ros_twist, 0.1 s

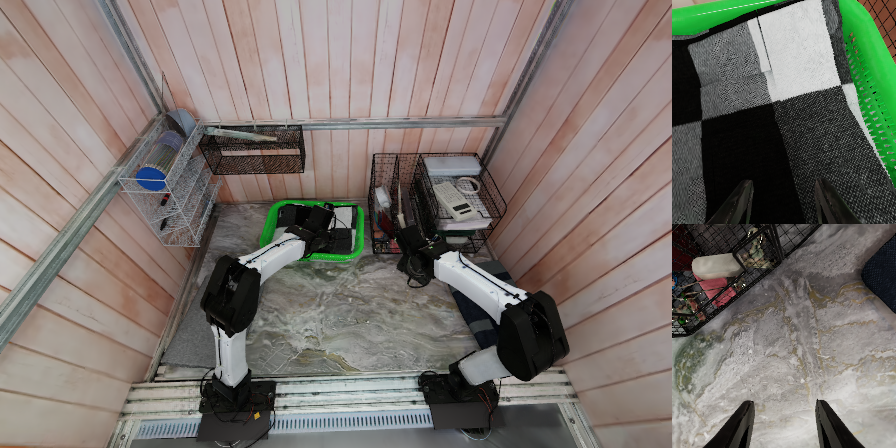R 316 -226 114, 41 -16 -90, -60 -79 -13, 42. L 456 49 119, 61 -23 -76, -34 -94 1, 41. Camera -128 28 887, 64 -1 -77, -3 -100 -1

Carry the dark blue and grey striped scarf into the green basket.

right_twist: {linear: {x: -0.088, y: -0.105, z: -0.019}, angular: {x: -0.04, y: 0.02, z: -0.33}}
right_gripper: {position: 0.042}
left_twist: {linear: {x: -0.048, y: -0.088, z: 0.002}, angular: {x: 0.00, y: -0.01, z: -0.15}}
left_gripper: {position: 0.042}
